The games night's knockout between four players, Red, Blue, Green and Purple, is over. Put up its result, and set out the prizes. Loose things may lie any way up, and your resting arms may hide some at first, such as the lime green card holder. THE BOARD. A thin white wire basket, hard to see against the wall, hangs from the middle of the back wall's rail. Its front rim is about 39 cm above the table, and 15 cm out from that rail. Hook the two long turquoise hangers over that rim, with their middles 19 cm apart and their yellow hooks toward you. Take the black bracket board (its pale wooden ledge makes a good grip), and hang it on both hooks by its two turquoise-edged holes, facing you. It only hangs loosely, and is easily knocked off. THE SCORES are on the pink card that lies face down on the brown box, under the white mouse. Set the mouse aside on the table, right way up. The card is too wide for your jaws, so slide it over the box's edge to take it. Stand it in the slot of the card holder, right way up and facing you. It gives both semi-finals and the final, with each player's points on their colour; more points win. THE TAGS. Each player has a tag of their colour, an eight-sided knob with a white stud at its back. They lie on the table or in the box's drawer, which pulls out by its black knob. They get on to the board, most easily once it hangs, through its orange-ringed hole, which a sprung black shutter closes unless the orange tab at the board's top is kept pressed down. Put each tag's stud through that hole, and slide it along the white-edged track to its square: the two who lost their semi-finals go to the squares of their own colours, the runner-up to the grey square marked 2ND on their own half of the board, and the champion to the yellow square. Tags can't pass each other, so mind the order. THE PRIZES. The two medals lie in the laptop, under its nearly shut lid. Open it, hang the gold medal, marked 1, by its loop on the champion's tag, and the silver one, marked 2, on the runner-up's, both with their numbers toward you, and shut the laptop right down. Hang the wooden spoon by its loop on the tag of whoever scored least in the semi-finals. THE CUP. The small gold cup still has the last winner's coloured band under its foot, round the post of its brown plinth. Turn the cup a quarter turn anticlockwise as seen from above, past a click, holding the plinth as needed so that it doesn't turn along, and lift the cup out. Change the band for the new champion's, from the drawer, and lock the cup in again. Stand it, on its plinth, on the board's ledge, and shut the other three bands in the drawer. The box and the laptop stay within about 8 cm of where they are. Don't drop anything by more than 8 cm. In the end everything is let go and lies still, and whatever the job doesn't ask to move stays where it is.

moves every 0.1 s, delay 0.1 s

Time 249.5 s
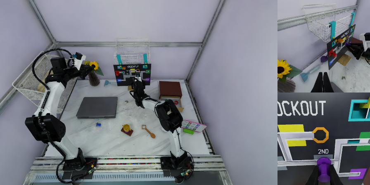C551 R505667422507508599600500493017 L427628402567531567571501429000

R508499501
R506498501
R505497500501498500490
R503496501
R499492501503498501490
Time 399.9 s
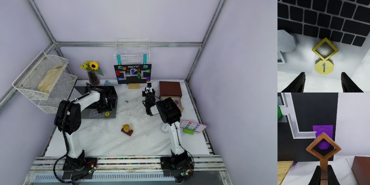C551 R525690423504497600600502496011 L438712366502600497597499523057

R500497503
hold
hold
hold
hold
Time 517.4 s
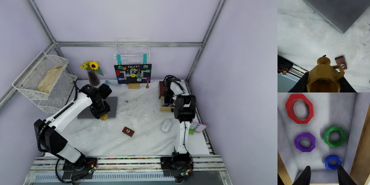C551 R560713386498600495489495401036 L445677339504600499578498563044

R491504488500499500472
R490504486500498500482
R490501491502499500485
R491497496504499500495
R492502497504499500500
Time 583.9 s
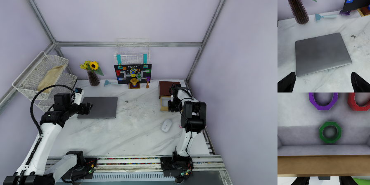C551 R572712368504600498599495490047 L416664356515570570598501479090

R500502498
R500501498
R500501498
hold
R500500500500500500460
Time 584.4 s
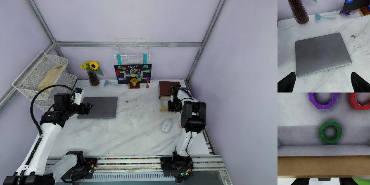C551 R572713368504600498599495490047 L416664356515570570598501479090

R500500500500500500460
R500500500500500500473
R500500500500500500483
R500500500500500500483
R500500500500500500483
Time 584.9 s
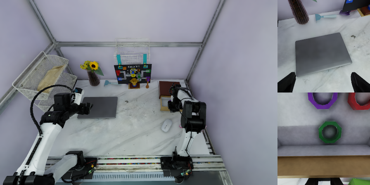C551 R572713368504600498599495490018 L416664356515570570598501479090

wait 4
R501500513
R501500527498500500490
R502499537497500500490
R502499538495500500490
R501499533494500501490
R501499530493500501490
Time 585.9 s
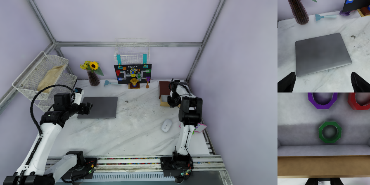C551 R573713383504600498599495490018 L416664356515570570598501479090

R500500515493500501490
R500500509494500500490
R500500506495500500490
R500500509496500500490
R500500508497500500490
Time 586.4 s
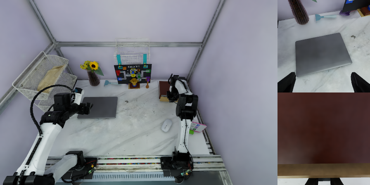C551 R574713393504600498599495490018 L416664356515570570598501479090

R500500506
R500500505498500500490
R500500505
R500500505499500500490
R500500507
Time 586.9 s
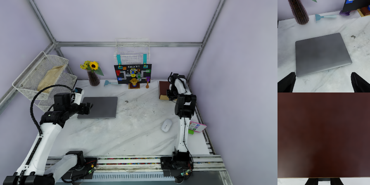C551 R574713397504600498599495490018 L416664356515570570598501479090

R500501507500500500490
R500501506
R500501505
R500501505
R500501505
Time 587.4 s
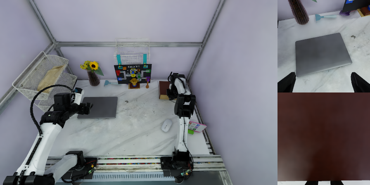C551 R574713397504600497599495490018 L416664356515570570598501479090

R500501505
R500501505
R500500505
R500500505
R500500505
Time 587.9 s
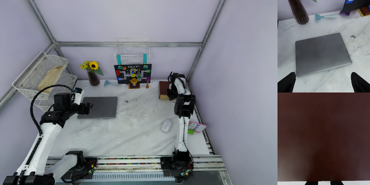C551 R574713397504600496599495490018 L416664356515570570598501479090

R500501504
R500500504
R500500504
R500500504
R500500504502500500525
R500500503502500500525
R500500503501500500520
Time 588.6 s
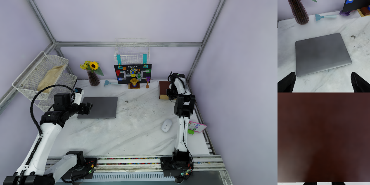C551 R574713398504600497599496490041 L416664356515570570598501479090

hold
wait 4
R500494497
R500489495
R500484492498500500500
R500478489497500500500
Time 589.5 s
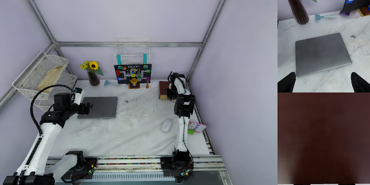C551 R574713399504600497599496490042 L416664356515570570598501479090

R500472496500499500500
R499473498502499500500
R498474495503498501500
R498474493505497501500
R497466493510496502500
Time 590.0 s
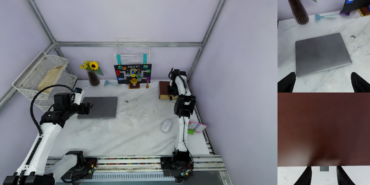C551 R575706402505600503599496490042 L416664356515570570598501479090

R496456494515495502500
R494443485521493503500
R492435477525492504500
R489433460527491504500
R487434453528490504500
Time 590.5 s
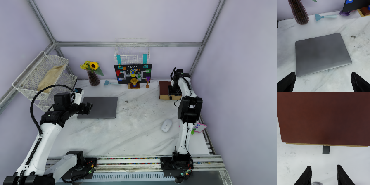C551 R573692393502597522600499495042 L416664356515570570598501479090

R485439447529489504500
R485444446529489504500
R485450446529490503500
R485453447529491502500
R481463454526492501500
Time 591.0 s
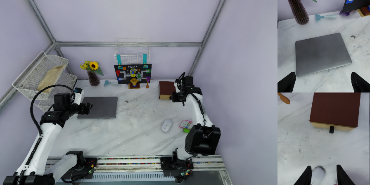C551 R569672371496584554600501505042 L416664356515570570598501479090

R478471460523493501500
R476486468517492501500
R473497472512491501500
R480501481507493501500
R488500489504496501500
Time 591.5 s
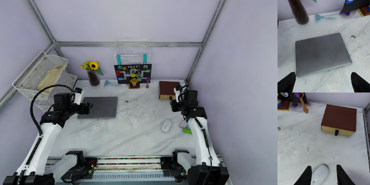C551 R561667359491571570599499513042 L416664356515570570598501479090

R495498495503498501500
R496499495
R496500494
R496501494
R496500494
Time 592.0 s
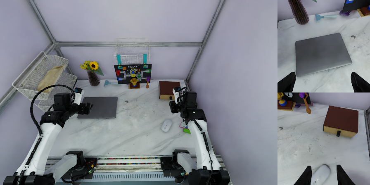C551 R561666359491569571599498514042 L416664356515570570598501479090

R496499496
R497499498
hold
hold
hold
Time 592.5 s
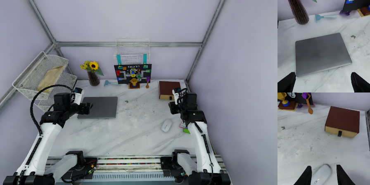C551 R560666358490569572599499515042 L416664356515570570598501479090

hold
hold
hold
hold
hold
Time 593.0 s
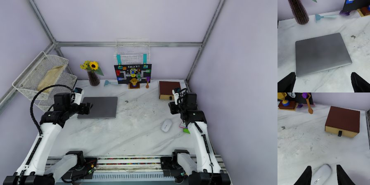C551 R560666358490569572599499515042 L416664356515570570598501479090

hold
hold
hold
hold
hold
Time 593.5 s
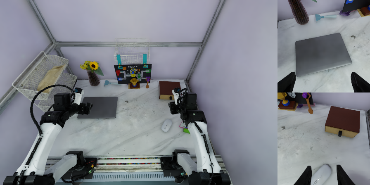C551 R560666358490569572599499515042 L416664356515570570598501479090

hold
hold
